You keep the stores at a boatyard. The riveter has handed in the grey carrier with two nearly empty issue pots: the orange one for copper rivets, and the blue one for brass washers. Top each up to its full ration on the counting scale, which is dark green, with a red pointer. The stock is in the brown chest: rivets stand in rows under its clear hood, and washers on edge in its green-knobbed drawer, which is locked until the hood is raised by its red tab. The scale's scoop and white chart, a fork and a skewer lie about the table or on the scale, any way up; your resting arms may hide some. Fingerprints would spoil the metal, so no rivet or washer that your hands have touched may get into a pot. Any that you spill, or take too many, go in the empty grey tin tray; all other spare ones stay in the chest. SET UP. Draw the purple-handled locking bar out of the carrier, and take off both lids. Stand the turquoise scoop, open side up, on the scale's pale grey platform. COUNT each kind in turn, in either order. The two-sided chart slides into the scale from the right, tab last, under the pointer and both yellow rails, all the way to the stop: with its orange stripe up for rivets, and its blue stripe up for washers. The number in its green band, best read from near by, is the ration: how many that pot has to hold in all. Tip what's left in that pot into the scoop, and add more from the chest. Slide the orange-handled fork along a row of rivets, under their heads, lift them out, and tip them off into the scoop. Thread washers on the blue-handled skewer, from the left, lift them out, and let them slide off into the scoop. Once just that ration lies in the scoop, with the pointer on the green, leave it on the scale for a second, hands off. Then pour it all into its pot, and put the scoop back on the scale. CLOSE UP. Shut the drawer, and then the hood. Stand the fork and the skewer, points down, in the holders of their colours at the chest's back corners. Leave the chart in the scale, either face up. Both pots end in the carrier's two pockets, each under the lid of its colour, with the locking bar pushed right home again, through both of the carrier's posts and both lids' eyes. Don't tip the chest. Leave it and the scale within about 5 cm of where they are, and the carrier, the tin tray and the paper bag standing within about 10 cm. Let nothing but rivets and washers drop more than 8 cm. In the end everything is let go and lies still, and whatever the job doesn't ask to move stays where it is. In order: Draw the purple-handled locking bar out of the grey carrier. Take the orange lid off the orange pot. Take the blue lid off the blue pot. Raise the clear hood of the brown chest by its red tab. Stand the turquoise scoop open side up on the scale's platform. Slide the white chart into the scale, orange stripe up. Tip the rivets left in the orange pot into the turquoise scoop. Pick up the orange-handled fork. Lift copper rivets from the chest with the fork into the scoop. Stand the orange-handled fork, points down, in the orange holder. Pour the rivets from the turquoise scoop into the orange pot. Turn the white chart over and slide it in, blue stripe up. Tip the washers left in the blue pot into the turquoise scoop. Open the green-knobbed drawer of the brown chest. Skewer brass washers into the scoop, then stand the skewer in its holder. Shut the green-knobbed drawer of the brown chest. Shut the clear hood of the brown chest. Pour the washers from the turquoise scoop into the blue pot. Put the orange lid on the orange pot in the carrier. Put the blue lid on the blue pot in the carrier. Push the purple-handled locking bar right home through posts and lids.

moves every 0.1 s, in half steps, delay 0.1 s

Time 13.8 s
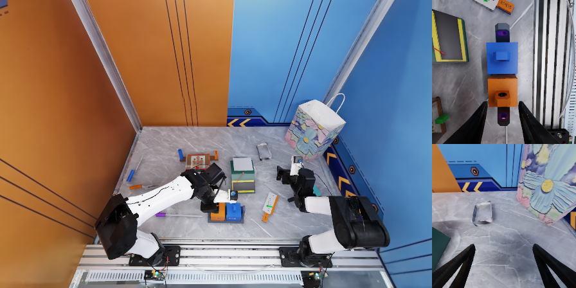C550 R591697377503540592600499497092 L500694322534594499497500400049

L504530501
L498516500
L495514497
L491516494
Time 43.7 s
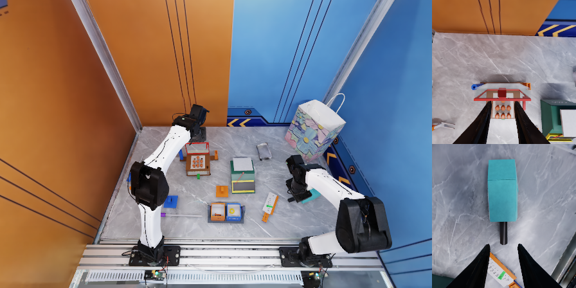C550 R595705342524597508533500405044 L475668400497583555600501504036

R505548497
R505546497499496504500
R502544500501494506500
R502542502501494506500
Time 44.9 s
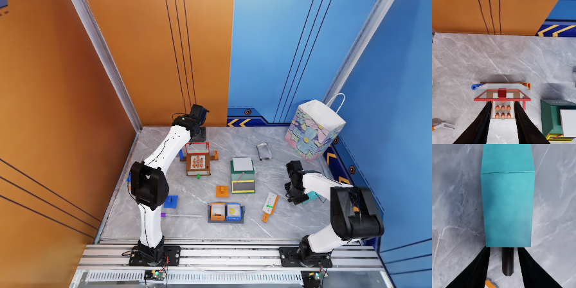C550 R598718345524596510533502406044 L475668400497583555600500504036

R495510487497498505500
R496506491497498505460
R497504495499498504460
R495502497501498504478
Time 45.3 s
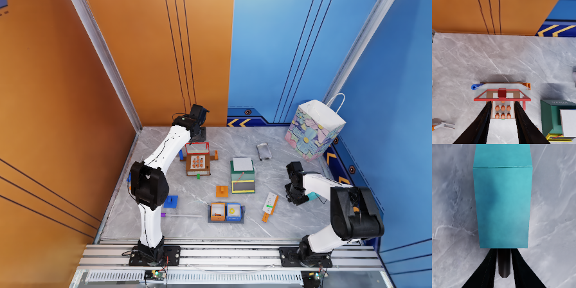C550 R598719343523597509534501406020 L475668400497583555600500504036

R497502496498500502484
R497502496498500502484
R497502496498500502484
R497502496
R497502496
R497502496
R497502496
R497502496
R499502496
R499502496
hold
R499478496 L522490496497504486500
R499454496 L543480491494504471500
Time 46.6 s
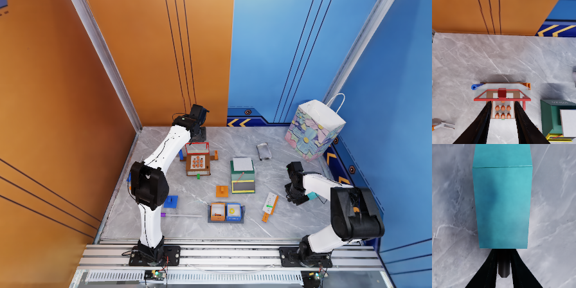C550 R598719343523597510534501406017 L476668400498583555600500504036

R486434501503498505490 L582466483487508447490
R474418511510496508490 L609460474480510431490
R444404528522492518490 L625464465473514418495
R419398533530490529490 L632468455468516411500
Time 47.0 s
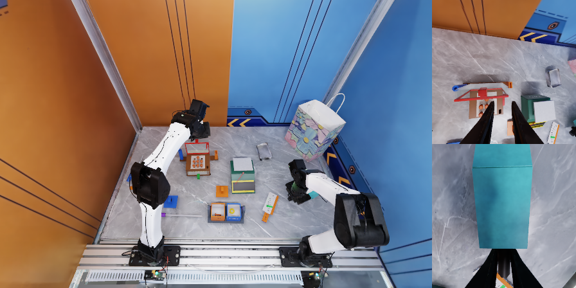C550 R594711343516598512536506407017 L488661400524581553596472500027

R389388539537486540490 L627462450467516407500
R376378543542486547490 L623446451470514402500
R369372547545486550490 L614432446472512402500
R365370550546486554490 L606408440474510399500
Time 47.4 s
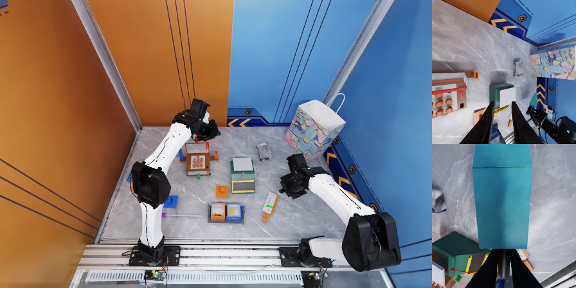C550 R579698347496596527541526413017 L503660395555573540579439504027

R364366554548486556490 L599380435474510399500
R361360561550486557490 L593366434474514399500
R358352563555486558490 L576380440476516413500
R356342566557486562490 L559402447480516429500
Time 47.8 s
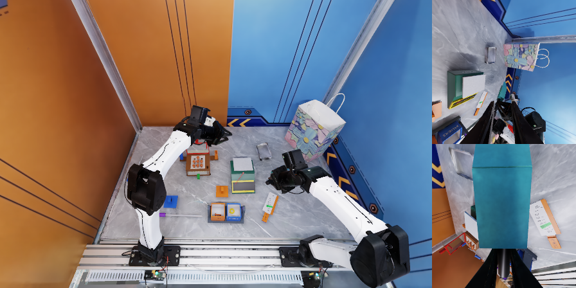C550 R559684351470586541538551423017 L517651387583548529545412517027

R357334568560486563490 L537422462488512451500
R357324570562488565490 L521434471496510468500
R358320567562488565490 L508440478504508481500
R364322566560488563490 L502452479505506487500
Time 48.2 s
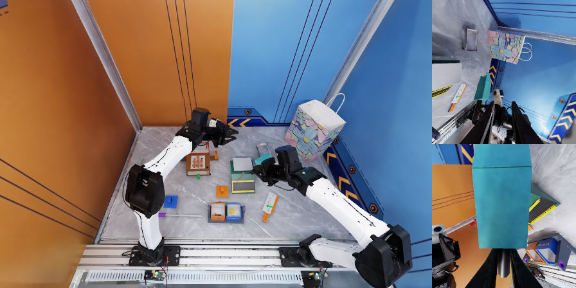C550 R539670357446565553528573438017 L523646385592531522526407524027

R389342559552490555490 L498460480504506491500
R412358550546494548490 L498464480505504493500
R444380536538498537490 L498470482505504495500
R464396526532500528490 L497482486
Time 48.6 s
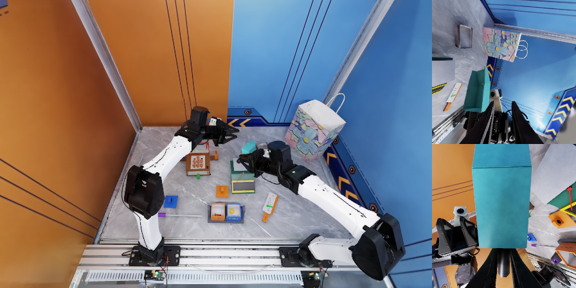C550 R525658363432545558515586451017 L523642383594528521523405523027

R477410519527500521490 L499496494
R481422516522500516490 L500510500
R482428514521500514490 L500512502
R484430513519500514490 L501510504
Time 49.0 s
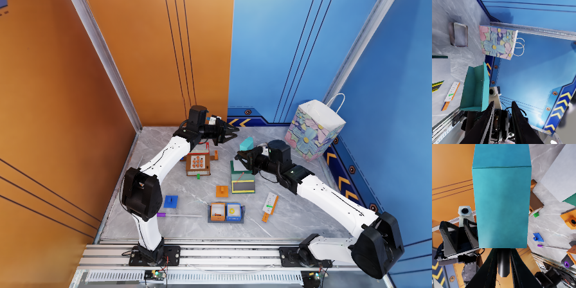C550 R522654365430539560511589455017 L523639382594526521522405521027

R486438511519500513490 L501508504
R491458508514502507490 L501508504
R497478505507502505490 L501508504
R500492502 L501508504
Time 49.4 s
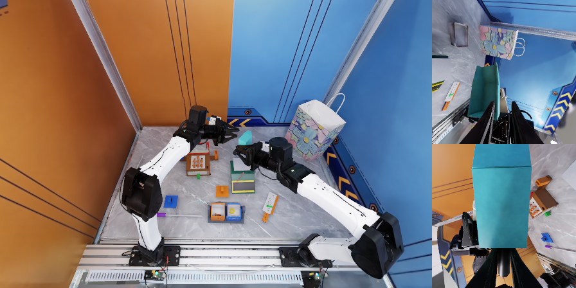C550 R520647366427531562506592462017 L523639382594526521522405521027

R503498504 L500506502
R502502502 L500506502
R502502502 L500506502
L500506502
